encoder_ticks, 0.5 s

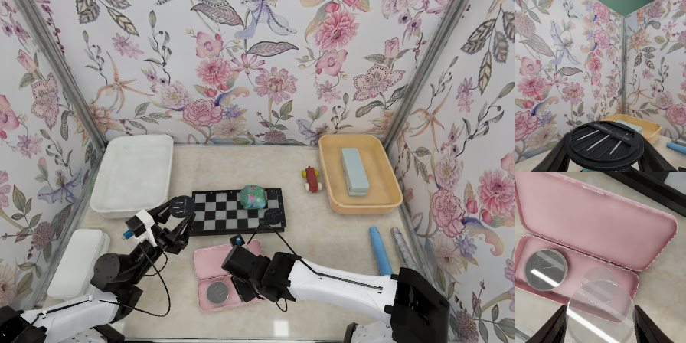R joints 64 82 54 -39 15 29, 174 -39 96, 39 22 -89, 53 -85 2, 62. L joints -28 64 10 79 12 -6, 261 122 290, 69 -61 40, -67 -75 1, 60. Camera -128 -48 898, 64 -1 -77, 0 -100 1
2781,2980,2657,1600,2219,2380,62,1726,2782,2165,2942,2183,1975,60

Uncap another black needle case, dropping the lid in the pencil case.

2805,3079,2537,1816,2276,2497,48,1735,2780,2149,2933,2158,1992,53
